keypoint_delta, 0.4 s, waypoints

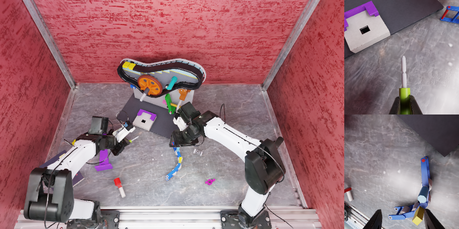R 45 839 421, -43 90 4, 87 40 29, 51. L -183 870 442, 50 77 40, 63 -1 -78, 12. Camera 962, 2 82 57, 100 -3 0

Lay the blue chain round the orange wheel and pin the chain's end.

R489507499542528474567502434 L499499501493500509509500490
